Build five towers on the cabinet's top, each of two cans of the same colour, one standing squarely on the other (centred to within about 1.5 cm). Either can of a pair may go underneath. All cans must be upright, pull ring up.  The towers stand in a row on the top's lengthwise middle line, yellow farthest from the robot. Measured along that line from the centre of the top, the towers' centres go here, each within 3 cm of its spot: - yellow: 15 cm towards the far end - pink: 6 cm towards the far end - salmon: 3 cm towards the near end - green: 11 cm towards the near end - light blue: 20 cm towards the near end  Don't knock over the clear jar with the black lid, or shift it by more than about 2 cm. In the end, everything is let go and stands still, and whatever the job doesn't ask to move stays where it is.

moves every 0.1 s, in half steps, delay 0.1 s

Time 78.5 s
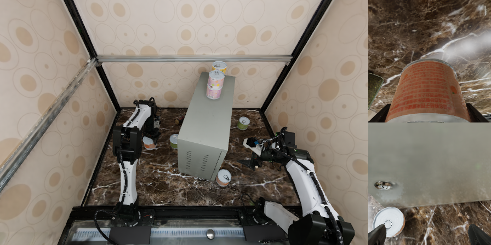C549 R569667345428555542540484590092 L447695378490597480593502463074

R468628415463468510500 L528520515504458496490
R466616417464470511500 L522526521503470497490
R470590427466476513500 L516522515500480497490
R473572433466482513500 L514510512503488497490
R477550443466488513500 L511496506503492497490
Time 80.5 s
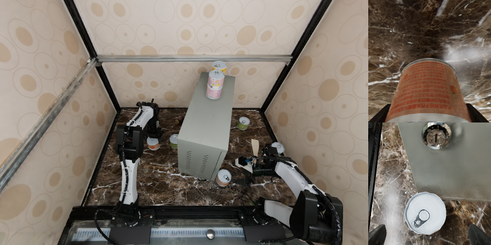C549 R563690331420557517521501598092 L451700381496598480599501486074

L497494500
L499494499
L499496499
L500496500
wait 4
R497506503501500501500 L499510499
R494514503501500504500 L499516499
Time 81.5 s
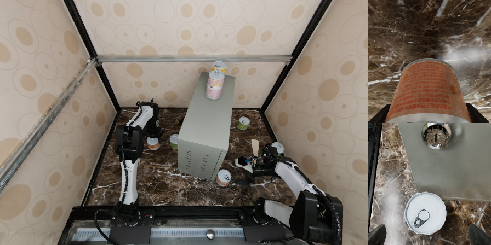C549 R563691331420557517522501598092 L451700381497598481599501486074

R486524499503500509500 L500528497
R480532499504500513500 L500538500
R479532501505500514500 L500540503
R480528508508500514500 L501540507
R481522515509500513500 L503538509
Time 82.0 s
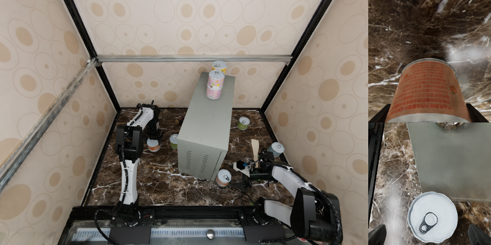C549 R560697328417553516521504598092 L451703379496598479599501486074

R481520518509500513500 L501538507
R482518519509502513500 L501534507
R485518519509502513500 L500534506
R487516518511502512500 L501530504
R487514521511500512500 L500530503
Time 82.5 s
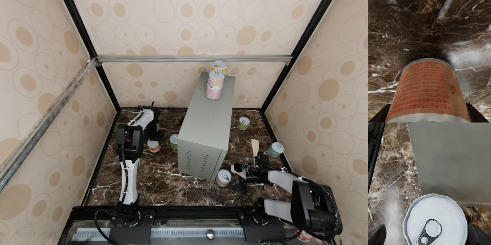C549 R557703328413547517522505598092 L451706380497598481599501486074

R487512518511500512500 L500528500
R487512518510500510500 L500526500
R487512515510500510500 L500524500
R488510517510500510500 L500524500
R488510517510500510500 L500524500
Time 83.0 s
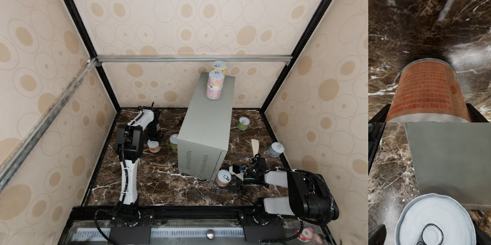C549 R554708329411542518522505598092 L451707380497598481599501486074

R488508517511500509500 L500522500
R491504517510500507500 L499518499
R492502515510500507500 L500518497
R495498515510500505500 L500516497
R494498511507500504500 L500512497
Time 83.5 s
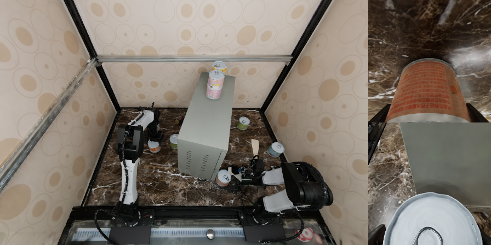C549 R553711330409538519522505597092 L451709381497598482599501486074

R495496510508500503500 L500508497
R497496508506500503500 L500508497
R498496507 L500508497
R498496507 L500506497
R498496504 L500506497
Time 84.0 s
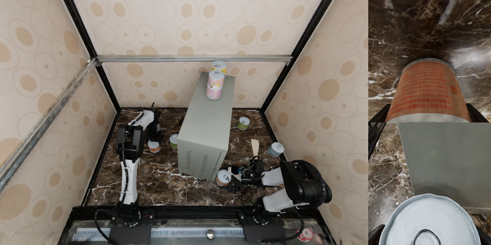C549 R552711330409537520522503597092 L451709381497598482599501486074

R498498504 L500506497
L499506499
L499506499
L500506497
L500506497
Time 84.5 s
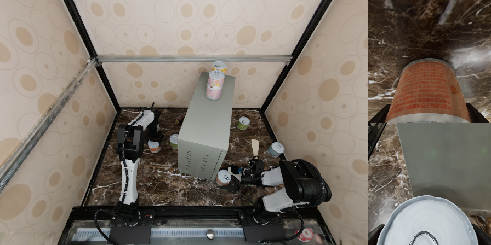C549 R552710331409536520522502598092 L451709381497598481599501486074

L500506497
L500504497497500500519
L500504497497500500519
L500500497499500501514
L499486501
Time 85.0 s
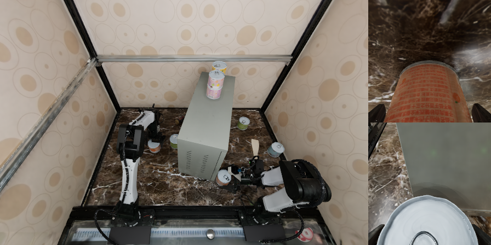C549 R552710331409536520522502598092 L451711380496598479599501486092

L500482503510500499500
L501484504516502496500
L501480507534500496500
L502462520554500493500
L506444541574500491500
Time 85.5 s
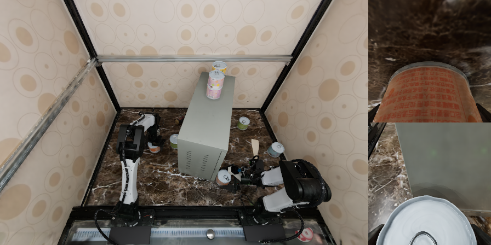C549 R552710331409536520522502598092 L451716375496598478599501486092

L509436565587500488500
L511442577592500488500
L513446581592502488500
L513442584592500488500
L512434587592500488500
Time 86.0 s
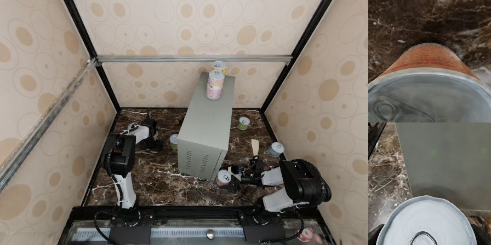C549 R552710331409536520522502598092 L451714375501599514599501486092

L512426587592500488500
L513420584592500488500
L513416581591500489500
L513412578590500488500
L511406577588500489500
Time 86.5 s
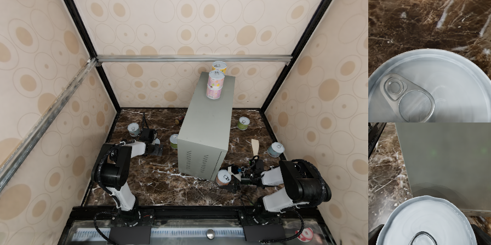C549 R552710331409536520522502598092 L451716377506588547599501487092

L511402574588500489500
L512396571585500489500
L510392567585500489500
L510392564582500489500
L509400557580500489500
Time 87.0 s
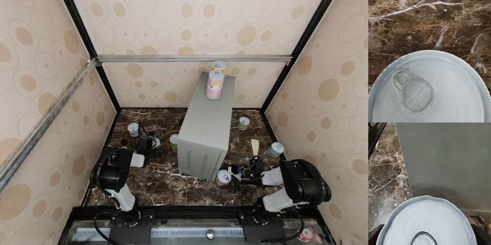C549 R552710331409536520522502598092 L451714380509570571599501487092

L508408550575500490500
L508408544574500491500
L507404543568500491500
L508404541565500491500
L506428530547500495500
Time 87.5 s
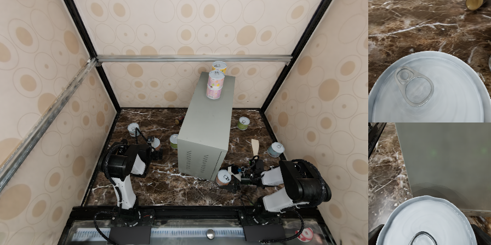C549 R552710331409536520522502598092 L451715382511552585599501487092

L505458517530500497500
L504456516523500498500
L505448520524500497500
L506440524527500497500
L506440524527500497500
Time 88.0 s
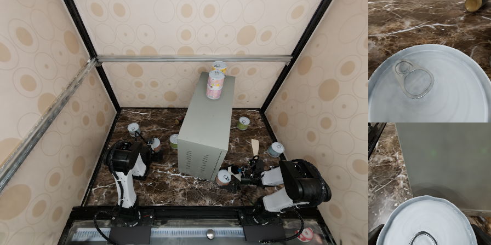C549 R552710331409536520522502598092 L451717381511549586599501487092

L506440524526500498500
L505442523524500497500
L503444521524500497500
L502448520521500497500
L502456517518500499500
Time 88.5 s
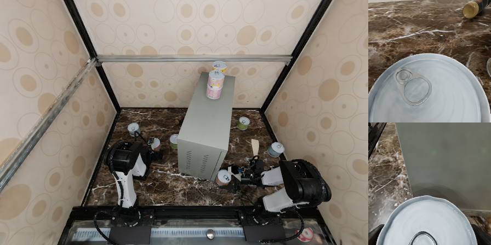C549 R552710331409536520522502598092 L452714382512545588599501487092

L501466513513500499500
L500480508507500499500
L500492503
hold
hold
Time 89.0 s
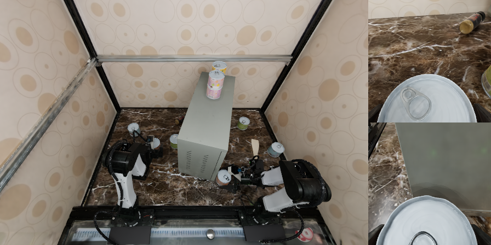C549 R552710331409536520522502598092 L452709384512539591599501487092

hold
L499502501500500500469
L500500500500500500469
L500500500500500500484
L500500500500500500488
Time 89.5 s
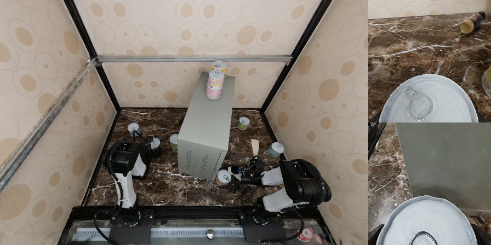C549 R552710331409536520522502598092 L452709384512539591599501487074

L500492500500500500488
L500484500500500500488
L501458501
L503432503
L510396510506502500490
L516376518506504500490
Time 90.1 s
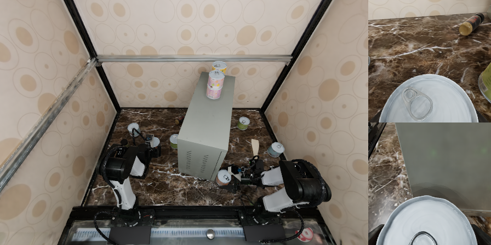C549 R552710331409536520522502598092 L452704384512540591599501487074

L530362527504508499490
L540358528501510499490
L546358526499512501490
L550358522496514501490
L552354517496516501490
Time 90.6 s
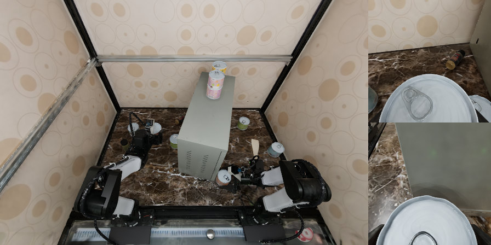C549 R552710331409536520522502598092 L458674389517534593598501482074

L553346513499516501490
L554340505500518500490
L555334501503518500490
L557330494504520499490
L560328491506520500490
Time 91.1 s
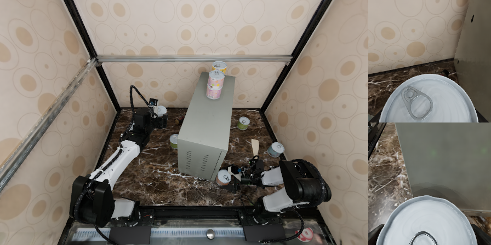C549 R552710331409536520522502598092 L468643393525533591596500474074

L574338491506524500490
L585356495503526500490
L612394491499530501490
L633420488497534503490
L656450483499534501490
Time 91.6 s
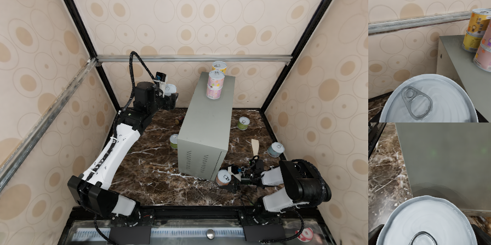C549 R552710331409536520522502598092 L485610392539527588591500460074

L665466486503534500490
L666484490506530497490
L663490499507526496490
L635504513506516497490
L611508528503510500490
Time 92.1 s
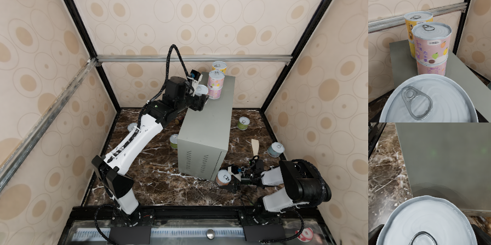C549 R552710331409536520522502598092 L520610389559531575578500438074

L565504532503502500490
L536496530504498499490
L509484516506496497490
L503470509507498493490
L503460506509498492490
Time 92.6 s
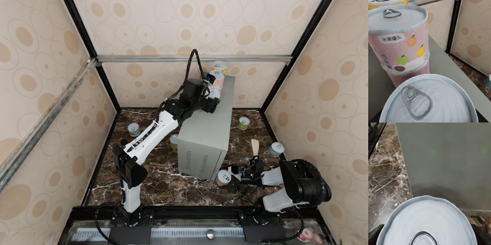C549 R552710331409536520522502598092 L532618392560537571576501435074

L503460506509498492490
L504462507510498493490
L504466507509498492490
L504474507507498493490
L505482506506500495490
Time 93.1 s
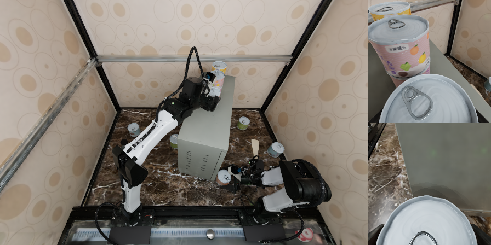C549 R552710331409536520522502598092 L531615393560535572576501436074

L505486506504500496490
L504488504504500496490
L501488501
L501490499
L500494500
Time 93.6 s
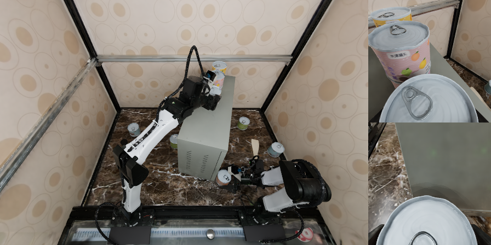C549 R552710331409536520522502598092 L532614394560533573577501436074

hold
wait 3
L500506497
L502512496497500503490
L503522497
L503534497494500505490
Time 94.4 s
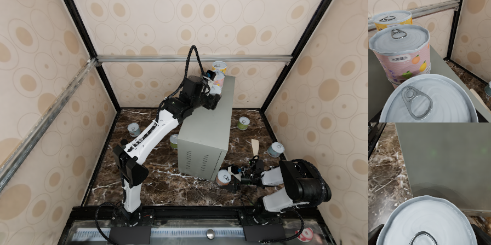C549 R552710331409536520522502598092 L532613394561532573577501436074

L503542497493500507490
L500542497491500508490
L499538496493500507490
L499536496493500507490
L499536496493500507490
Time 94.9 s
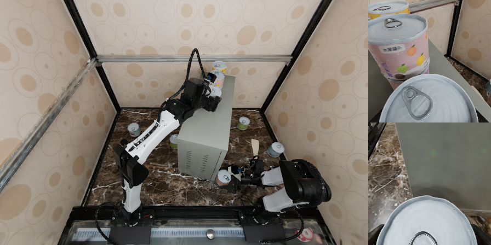C549 R552710331409536520522502598092 L533617394560534572577501436074

L499530496493500507490
L499526496494500505490
L497528497494500505490
L499528496494500505490
L497526497494500505490
L496522496494500505490
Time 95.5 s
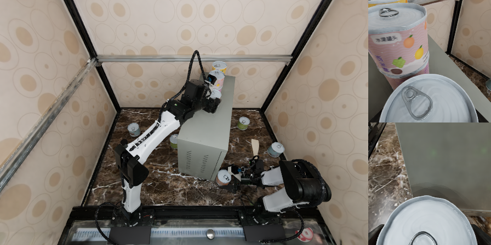C549 R552710331409536520522502598092 L533619394560536572577501436074

L496520496494500505490
L497520494494500505490
L499520496494500505490
L497520497496500504490
L497518497496500504490
L497512497
L496500496
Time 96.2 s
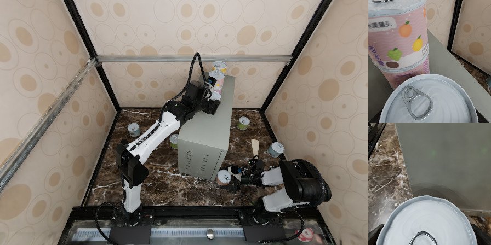C549 R552710331409536520522502598092 L533622394559538571577501436074

L496500496
R500498500500500500469 L497498497499500501520
R500498500500500500469 L497496497499500501520
R500498500500500500484 L497496497499500501514
R500498500500500500488 L497494497
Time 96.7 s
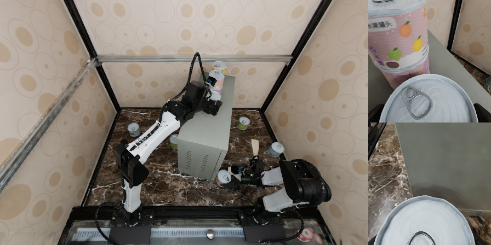C549 R552710331409536520522502598074 L533622394559538571577501436092

R501496499500500500488 L496490496500500500500
R501494499500500500488 L496488496501500499500
R504488499 L493468493504500496500
R506482500 L490444490509500492500
R507472502 L478416474516500485500
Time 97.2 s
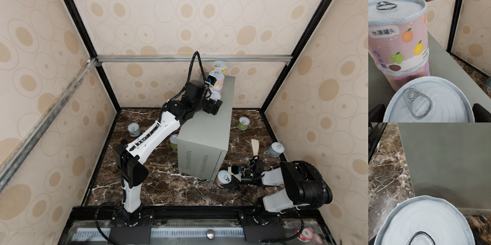C549 R552710330409537519522504597074 L533620394559537572577501436092

R508462503 L466398461521500481500
R510456502 L444406448521500481500
R510454502 L430426445518500481500
R511450500501504504490 L415472470509498486500
R514446501501506504490 L408504495503498489500
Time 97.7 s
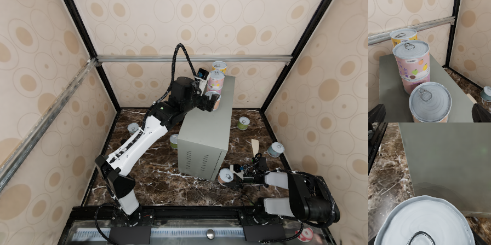C549 R554704330410538520522502597074 L523602383562521575577501436092

R521434505503512506490 L402528523497496491500
R525424512501516507490 L405540531495498491500
R536406524500524508490 L414542528495502491500
R541394530498530510490 L416542524496504490500
R548378540500538511490 L419544521497504491500
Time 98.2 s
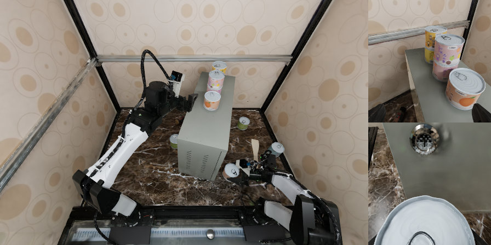C549 R560692334413538532534499594074 L500606387557517580582496443092

R549372541498542513490 L421550521497504491500
R551358549497544514490 L430560519497504494500
R553346554498546515490 L434570517499504496500
R549336558499544514490 L446584512499504499500
R545332557502540511490 L453590508500502500500
